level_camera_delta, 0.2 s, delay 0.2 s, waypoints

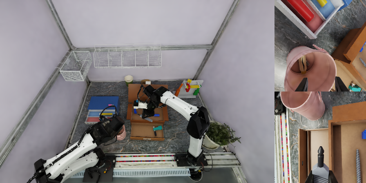R 38 722 365, -48 84 -25, 6 31 95, 20. L -145 740 292, 7 84 54, 66 -44 61, 39. Camera 888, -1 77 63, 100 1 0

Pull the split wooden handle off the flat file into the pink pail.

R501501500500500499480 L494488497499500501500
